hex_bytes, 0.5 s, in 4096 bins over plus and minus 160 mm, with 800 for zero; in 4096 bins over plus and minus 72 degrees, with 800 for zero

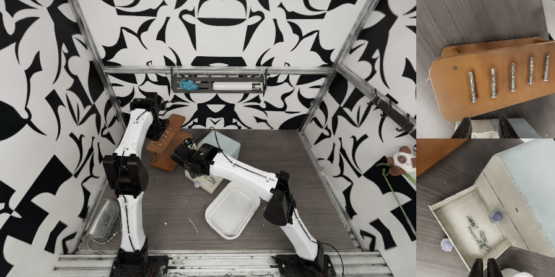R -13 635 461, 7 76 65, 87 -36 33, 3. L -224 611 597, -7 94 33, 39 -27 88, 23. Camera 820, 2 72 69, 100 -2 0

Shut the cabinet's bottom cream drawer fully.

3AF43CAAE73D7E066FF757449E56B67D496FBA0987
